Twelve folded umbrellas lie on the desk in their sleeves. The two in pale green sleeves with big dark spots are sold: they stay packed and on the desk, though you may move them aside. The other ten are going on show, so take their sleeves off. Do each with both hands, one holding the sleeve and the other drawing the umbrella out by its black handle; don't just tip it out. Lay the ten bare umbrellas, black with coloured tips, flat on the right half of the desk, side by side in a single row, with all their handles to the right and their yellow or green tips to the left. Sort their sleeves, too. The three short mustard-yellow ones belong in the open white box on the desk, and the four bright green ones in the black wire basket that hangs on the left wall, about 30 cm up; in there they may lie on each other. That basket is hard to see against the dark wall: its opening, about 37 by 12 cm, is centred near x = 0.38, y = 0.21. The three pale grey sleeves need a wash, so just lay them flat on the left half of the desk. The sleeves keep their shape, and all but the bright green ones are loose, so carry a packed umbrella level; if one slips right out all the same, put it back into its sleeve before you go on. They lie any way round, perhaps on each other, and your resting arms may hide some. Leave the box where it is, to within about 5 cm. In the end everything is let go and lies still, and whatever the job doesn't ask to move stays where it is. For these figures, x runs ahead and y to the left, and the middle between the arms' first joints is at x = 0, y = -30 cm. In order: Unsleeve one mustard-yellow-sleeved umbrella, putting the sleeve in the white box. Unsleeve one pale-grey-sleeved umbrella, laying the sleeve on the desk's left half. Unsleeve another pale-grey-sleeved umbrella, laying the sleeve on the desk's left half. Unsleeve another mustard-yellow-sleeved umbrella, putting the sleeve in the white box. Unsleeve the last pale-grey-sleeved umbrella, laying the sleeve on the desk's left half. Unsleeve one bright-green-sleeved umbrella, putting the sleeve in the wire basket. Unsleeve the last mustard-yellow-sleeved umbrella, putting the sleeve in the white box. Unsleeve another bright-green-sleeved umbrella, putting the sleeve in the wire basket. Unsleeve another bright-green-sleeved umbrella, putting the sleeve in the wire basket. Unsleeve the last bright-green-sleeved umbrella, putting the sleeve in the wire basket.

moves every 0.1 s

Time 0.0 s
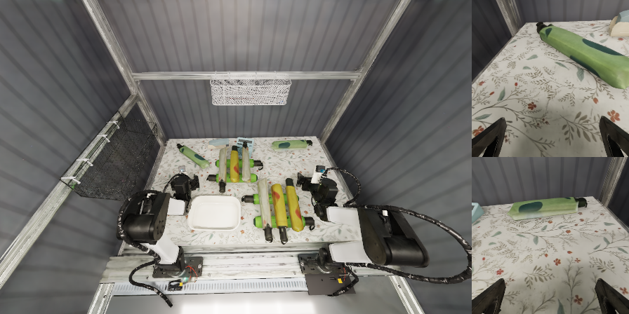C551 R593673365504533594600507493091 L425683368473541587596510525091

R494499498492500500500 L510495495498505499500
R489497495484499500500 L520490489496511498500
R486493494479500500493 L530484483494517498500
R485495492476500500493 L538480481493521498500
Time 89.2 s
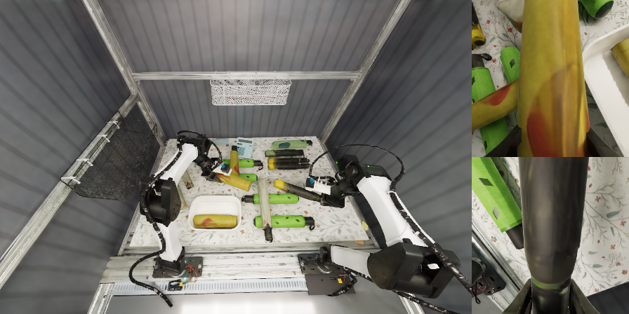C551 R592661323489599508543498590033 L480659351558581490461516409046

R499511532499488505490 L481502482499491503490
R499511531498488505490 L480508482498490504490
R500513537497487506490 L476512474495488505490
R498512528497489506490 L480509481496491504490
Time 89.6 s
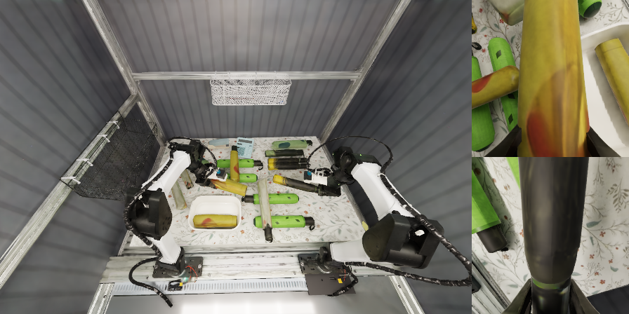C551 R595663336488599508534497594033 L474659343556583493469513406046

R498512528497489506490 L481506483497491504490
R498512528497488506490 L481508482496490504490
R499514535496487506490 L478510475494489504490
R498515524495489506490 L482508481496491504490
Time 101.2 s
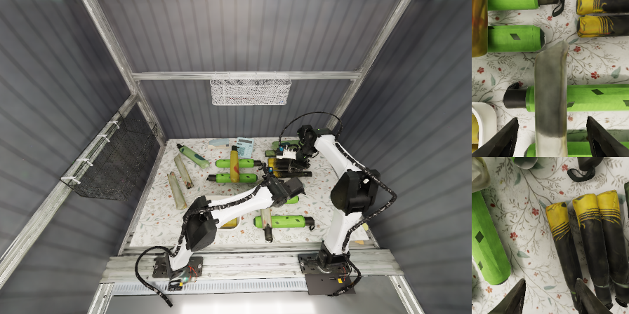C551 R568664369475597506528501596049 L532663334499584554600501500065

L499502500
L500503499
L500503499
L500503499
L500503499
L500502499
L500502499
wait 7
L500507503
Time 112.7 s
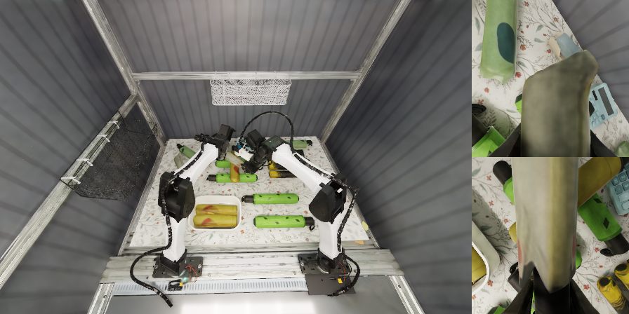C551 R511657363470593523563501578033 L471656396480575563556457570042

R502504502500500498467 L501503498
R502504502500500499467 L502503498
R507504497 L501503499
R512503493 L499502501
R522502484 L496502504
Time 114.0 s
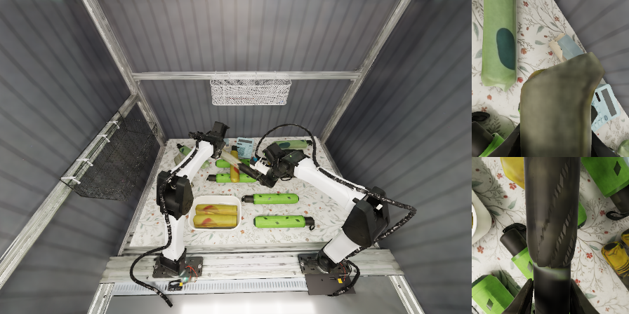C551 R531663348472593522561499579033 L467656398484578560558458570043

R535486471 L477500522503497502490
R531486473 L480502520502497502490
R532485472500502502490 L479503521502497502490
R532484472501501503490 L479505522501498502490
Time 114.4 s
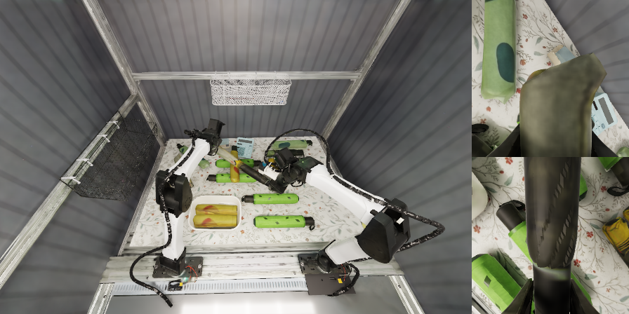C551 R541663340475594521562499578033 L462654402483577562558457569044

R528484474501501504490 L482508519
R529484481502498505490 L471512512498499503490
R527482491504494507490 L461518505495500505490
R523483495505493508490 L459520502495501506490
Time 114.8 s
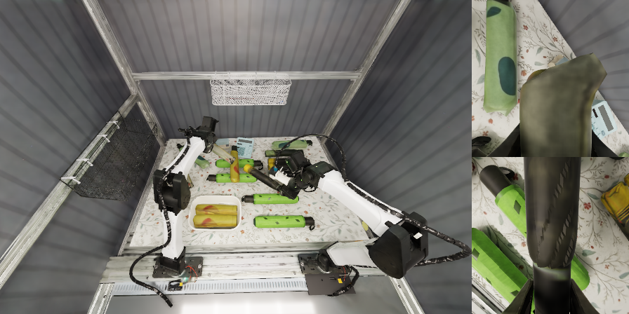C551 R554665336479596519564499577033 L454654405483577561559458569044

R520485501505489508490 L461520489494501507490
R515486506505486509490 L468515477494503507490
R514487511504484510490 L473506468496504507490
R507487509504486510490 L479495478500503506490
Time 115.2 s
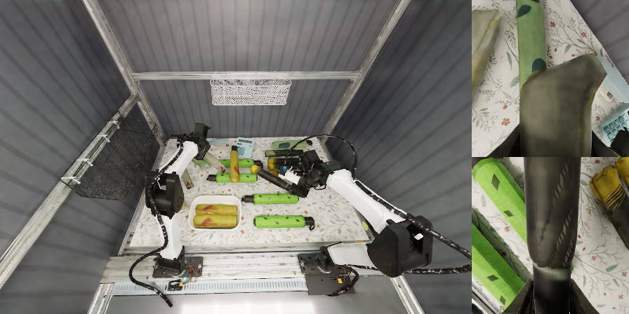C551 R565667338478596517558499581033 L445662396481583553563469571044

R505488511504485510490 L476494480501503506490
R505484514505484511490 L474500479500503507490
R509483518505484511490 L470509470496503508490
R506482515506487511490 L475507477497502507490
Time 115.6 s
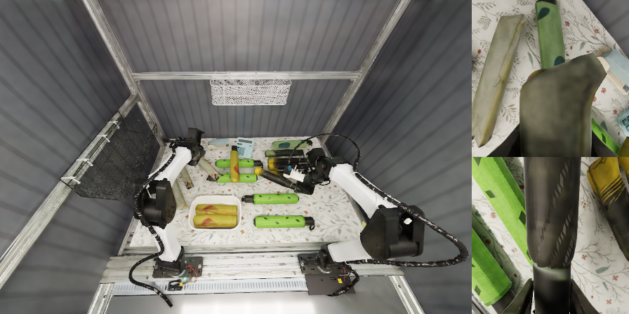C551 R572670342476596513549501587033 L439662387480583551568474569044

R505483514505486511490 L475504478498502507490
R505484513505485511490 L475504476498502507490
R509485517505485511490 L471507468496503508490
R505484513505488511490 L475505477497502507490
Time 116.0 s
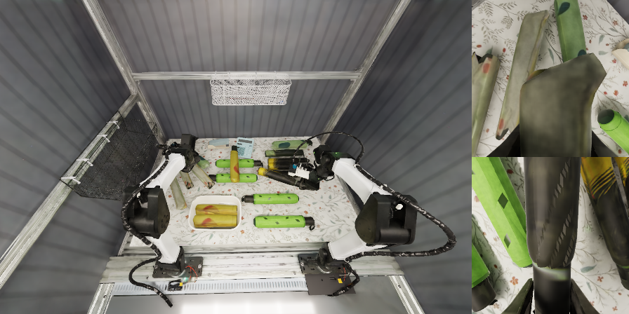C551 R579672347474596510541501591033 L434663378478584549571480567044

R504483512505487511490 L474505477498502508490
R504483512504487511490 L474507475497503508490
R508484514504486511490 L470511466495503509490
R504484510503489511490 L474507475497502508490
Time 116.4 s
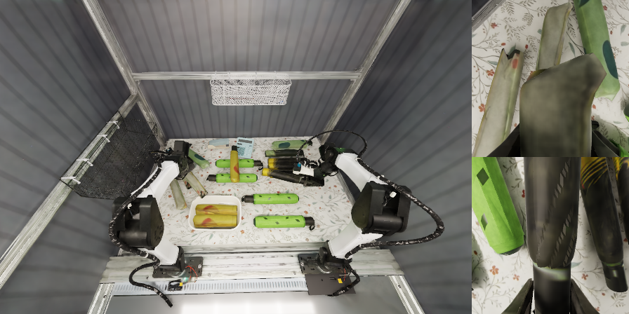C551 R587674353472596508530501595033 L426666367475585545575488565043

R502484508503489511490 L475506476497502508490
R502483507502489511490 L475507475497503509490
R505484510502489512490 L470510467496503509490
R502483506502492511490 L475507474497502508490
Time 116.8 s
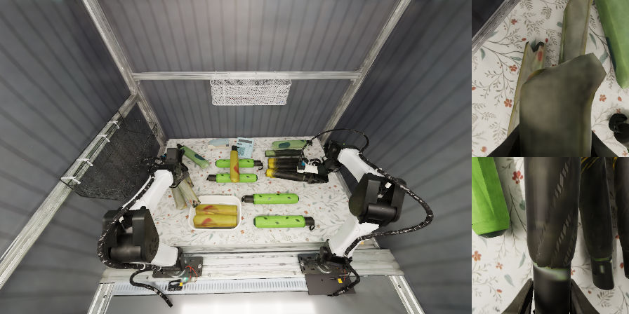C551 R593676357471596505520501598033 L420668357472586543578494562043

R501484505502491511490 L475506475497502509490
R501483505501490512490 L475507475496503509490
R504484507501490512490 L471510469495503510490
R507488507501491512490 L469510465495503510490
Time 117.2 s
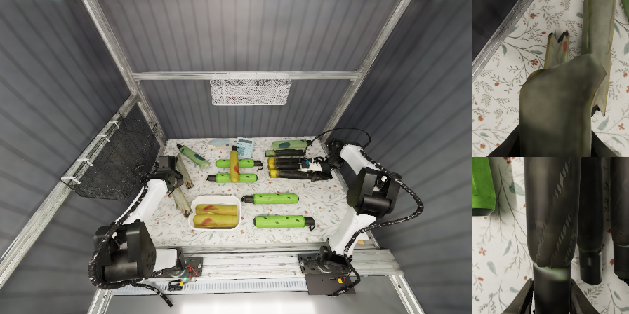C551 R599677361470595503512500599033 L415669349469586542581500559043

R506490505500491511490 L469509465495504511490
R500488503500492511490 L474508472496503510490
R498493502500493511490 L474511473495503510490
R496498499499494511490 L474515472495504510490
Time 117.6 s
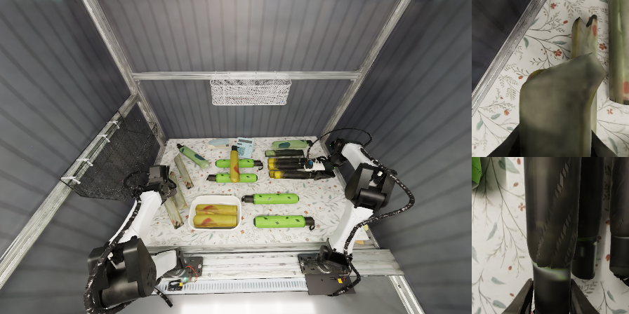C551 R605682365469595500503501600033 L407672338465585539583509555043

R494495496499496511490 L478514477496502508490
R491499496500498510490 L482521483497502507490
R489500496501499510490 L486526492499502506490
R487498497501500509490 L488524495499501505490
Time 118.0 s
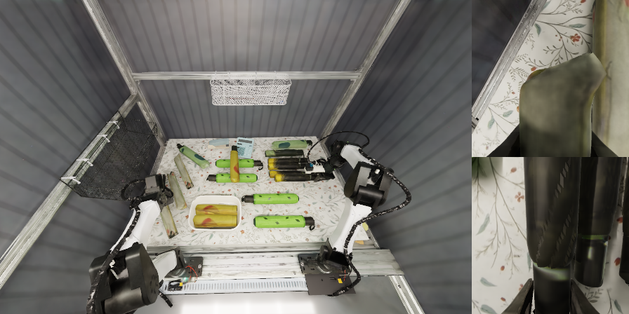C551 R607687366468595498499501600033 L404679330462585537584515552043

R487501496500501510490 L490523498500500504490
R487501496500501509490 L491519505502499503490
R487500496500501509490 L492523504501498502490
R487496496500502509490 L493521502500498502490
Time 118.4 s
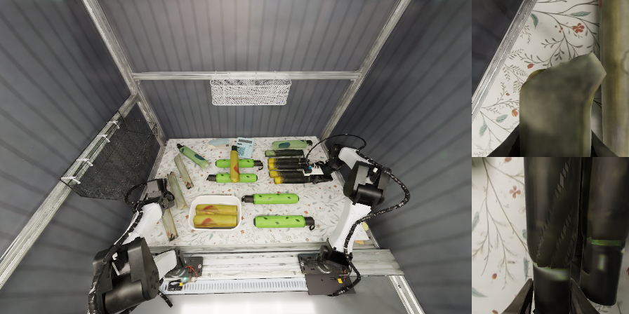C551 R607692365468595498498502600033 L403684330462584538585516551043

R487495497500502509490 L493517501500498502490
R487494496500502509490 L493514502501497502490
R487494495500502510490 L493514501500497502490
R487493494499502510490 L493516499500497502490
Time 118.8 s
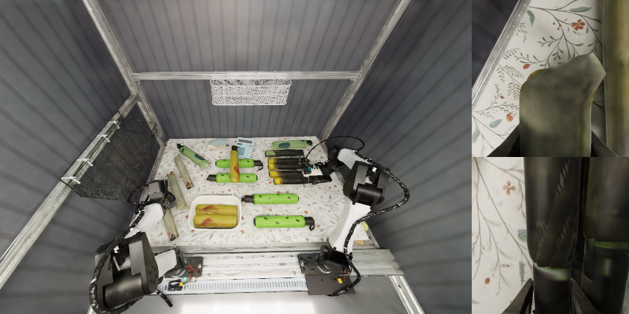C551 R607694366468595499498501600033 L403687331461584538585516550043

R487494495499502510490 L494517499500497502490
R487497495499502509490 L494518498500497502490
R487498495499502509490 L494516498499496501490
R487497495499502509490 L494513497499496501490
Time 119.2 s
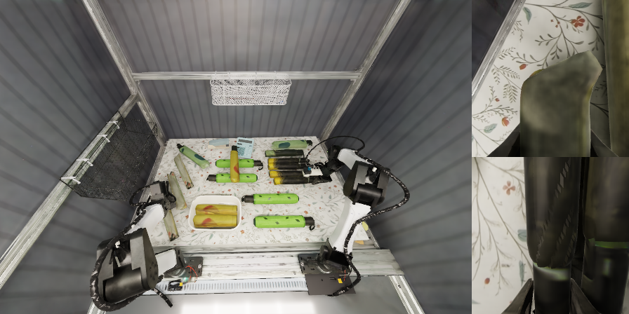C551 R607694366468595499498501600033 L403689331461584539585516549043

R487497495499502509490 L494511497499496501490
R487497495499502509490 L494510497500496501490
R487497495499502509490 L494509497500496501490
R487497495499502509490 L494509497500496501490
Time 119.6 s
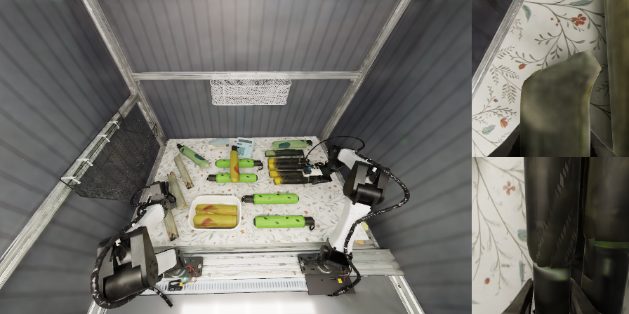C551 R607694366468595499498501600033 L402691331461584539585516550043

R487497495499502509490 L495507497499496501490
R487497495499502509490 L496504497500497501490
R487498494499502509490 L497502498
R487497495499502509490 L498500498
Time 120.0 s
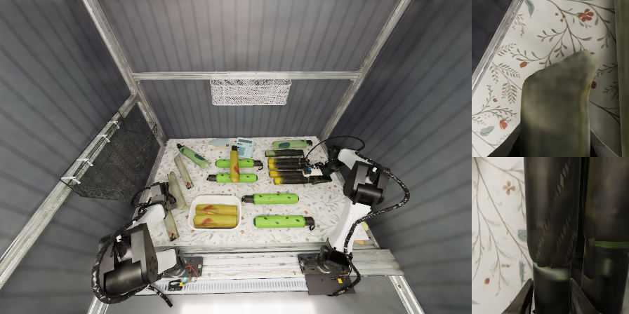C551 R607694366468595499498500600033 L401692331460583538584517551043

R487497495499502509490
R487497495499502509490
R487497495499502509490
R487498495499502509490
R487497495499502509514 L500500500500500500514
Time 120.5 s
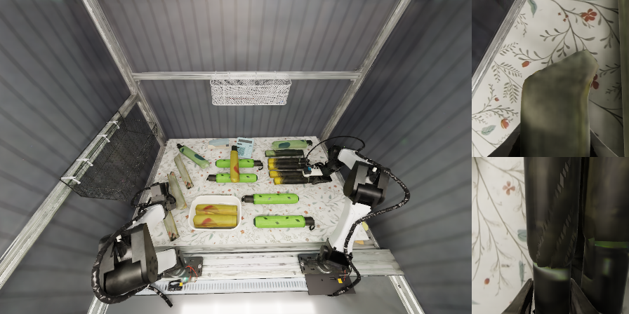C551 R607694366468595499498500600033 L401692331459583538583517552043

R487497495499502509511 L501500500500500500513
R487497495499502509510 L500500500500500500512
R488494495499502508500
R490492496499501507500
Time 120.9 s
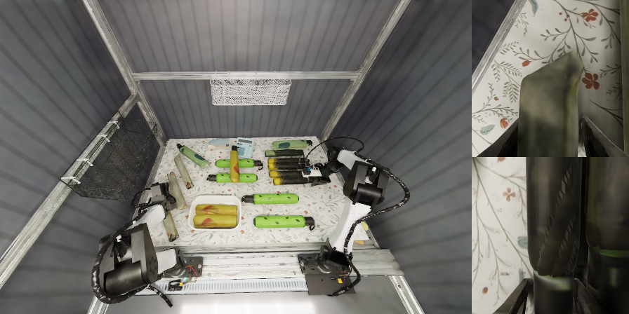C551 R605695365464593499499500600044 L401692331459583538583517553055

R493493496499501505500
R496484497499501503500 L502490501
R499477497 L503481502
R497459498 L510461504499503500500
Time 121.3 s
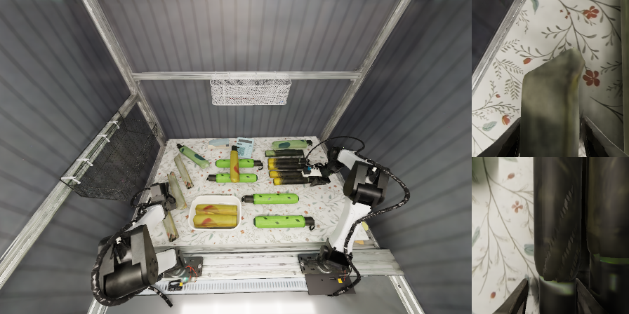C551 R603693364460591498499502600044 L402691330459584537583517553055

R496442499 L515443507500505500500
R482445494501500498500 L526447503500510499500
R469453488501500497500 L534463493498513498500
R459467483500501496500 L539483484495515497500
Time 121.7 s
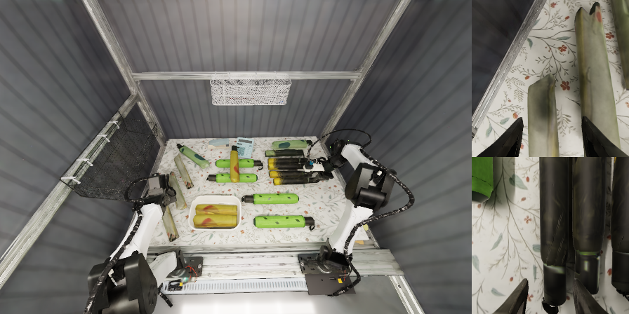C551 R599680363460592499499500600044 L408674333462581546588516546055

R453482483499501496505 L540491483494517497505
R455490485499502495505 L539491487496518497505
R459493490501503494500 L539490489497519497500
R474493498503503494500 L528494491497514498500
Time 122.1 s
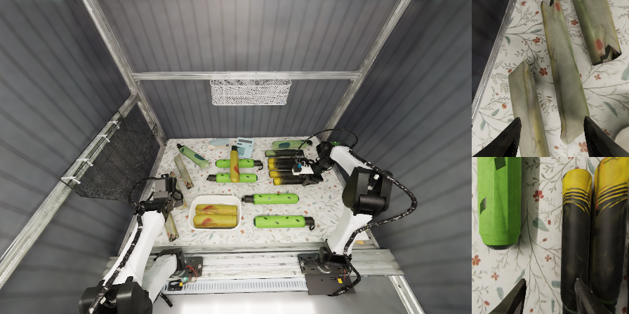C551 R583679357461592494497506600048 L419671330471582550594515530059

R475492499505504494500 L528494492497514498500
R473493498506504493500 L531493492497516498500
R466494494505503492500 L536490492498518498500
R473492499506502493500 L528490494499515498500
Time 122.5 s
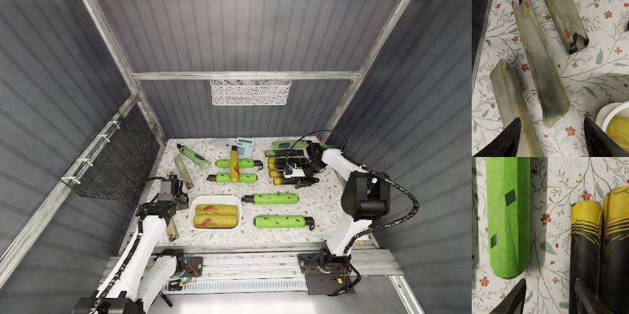C551 R572679353464593494497506600048 L428670328480583552598514516059

R474493501506503494505 L528488494500514498500
R473494499505504494505 L530486494500515498500
R466494496505504493500 L537483494500519497500
R472493498506503494500 L527484496501514497500
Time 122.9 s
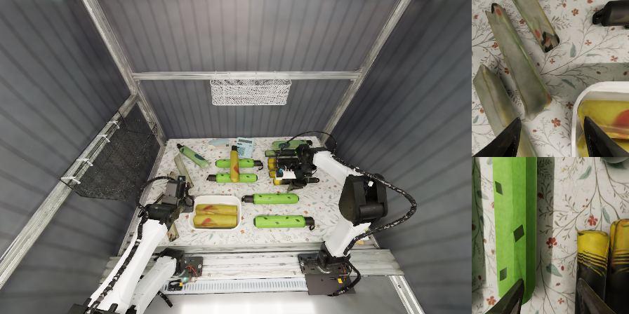C551 R562679350467594493497506600052 L437667326489583554599513502059

R472492499506503494500 L527485495500514498506
R472493500506504494500 L530486493500515498506
R465493498507504494500 L538484493500519498500
R472493499507503495500 L527485495500514497500
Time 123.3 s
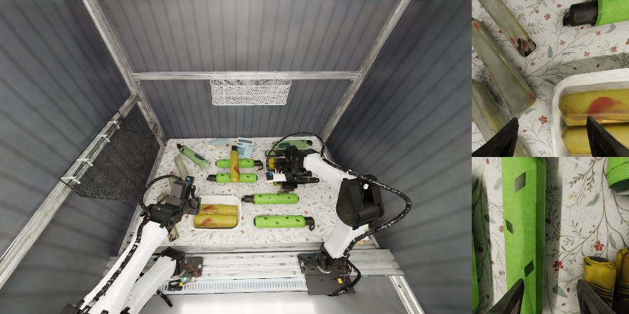C551 R551679346470595493497507600052 L446665325498583555599511487065

R472492499507504495506 L527485494500514497500
R471492500507505495506 L529485493500515498500
R464492498507505495500 L537483492500519498500
R470491500507503496500 L528485494500514498500
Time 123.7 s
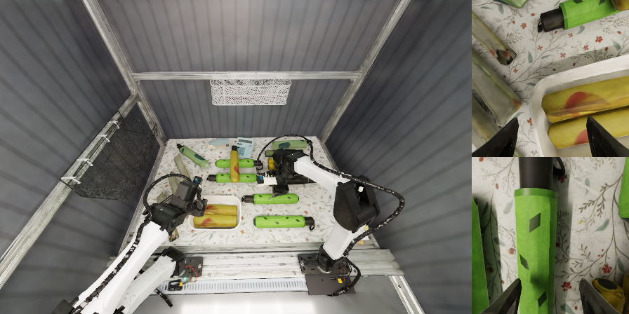C551 R541680342474596492497507600058 L454662323507583555596510473065

R470491502507504497500 L527486494499514498500
R467491505508505497500 L529487493499515498500
R462491505508504496500 L534486492499518498500
R466494504507503497500 L528487493499515498500
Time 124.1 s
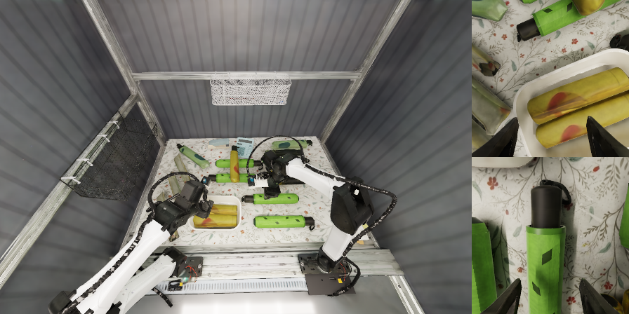C551 R531678339476597494498505600058 L462659322515583553591509460065

R472497505506504497505 L524488494499513498506
R479498506506505497505 L521489494499511498506
R479496507506504497500 L520489494499511498500
R478496506506503498500 L519489494500510498500
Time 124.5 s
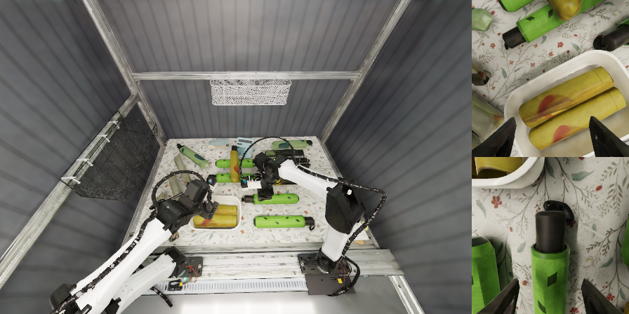C551 R524678338478597495500505600062 L467658321520583551588508453070

R481496506506502498500 L517490495500509498500
R485496506506503498500 L515491496500508498500
R487496507506502498500 L513491497500507499500
R487496507506502498500 L513490497500507499500
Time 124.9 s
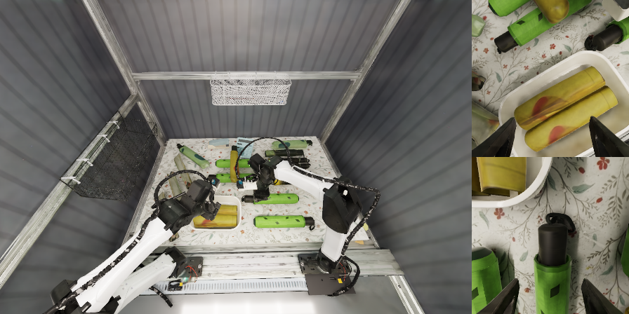C551 R520678337479598495500505600062 L470657320523583550585507449070

R487496507505502498500 L513489497500507498500
R487496506505502498500 L512490497500507498500
R490496506505501499500 L510491497500506498500
R493496506505501499500 L508492497500505499500
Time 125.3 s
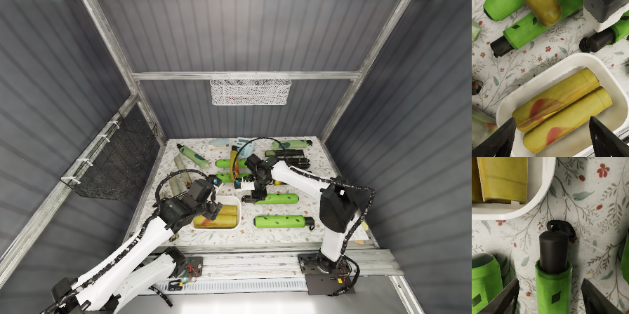C551 R518678337479598495501505600062 L472656320525583549584507446070

R495496507505501499500 L507492497500505499500
R495496508505501499500 L506492498500504499500
R495496508506501499500 L506493498500504499500
R495496508506501499500 L506493497500504499500
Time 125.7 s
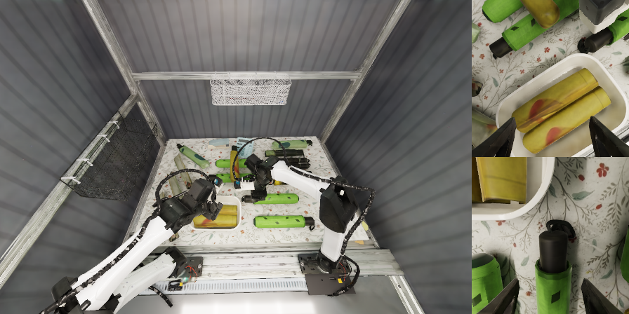C551 R518678337480598496501504600062 L473656320526583549583507445070

R495497507505501500500 L505494497500503499500
R496497507504501500500 L503497498
R497498506503501501500
R498499504
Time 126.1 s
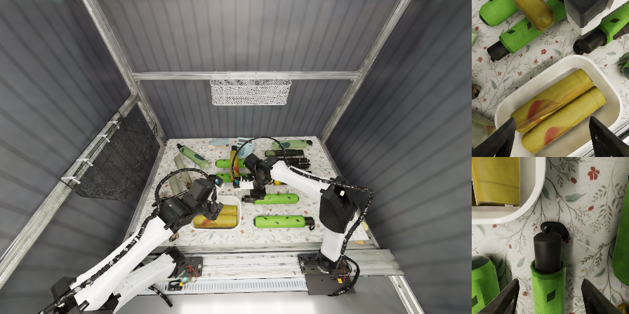C551 R517677338481598500502500600062 L474655319527583548582506443070

hold
hold
hold
R500501498
R500501498
hold
R501501498
R501501498
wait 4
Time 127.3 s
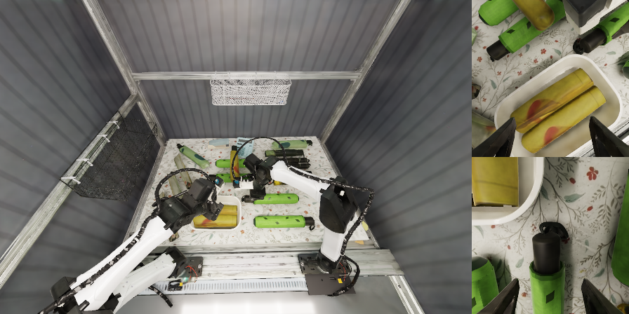C551 R517677338481598500502500600062 L474655319527583548582506443070

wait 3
R495506501
R490514501500499500500
R486528501
R486541501
